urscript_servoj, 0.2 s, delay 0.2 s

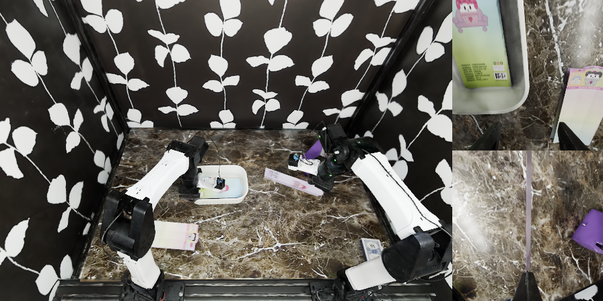R joints 14 87 88 -78 -5 -53, 296 -216 212, 20 15 -97, 91 -41 12, 0. L joints -20 99 83 -72 -2 71, 302 192 128, 3 0 -100, -100 4 -3, 57. Camera -119 87 878, 64 -2 -77, -1 -100 2
servoj([0.2419, 1.5146, 1.5397, -1.3565, -0.0872, -0.9184]) # right
rq_move(255) # right
servoj([-0.3431, 1.7203, 1.4535, -1.2616, -0.0274, 1.2457]) # left
rq_move(97) # left

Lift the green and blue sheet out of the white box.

servoj([-0.4020, 1.9387, 1.7355, -1.3318, -0.0220, 1.1503]) # left
rq_move(81) # left
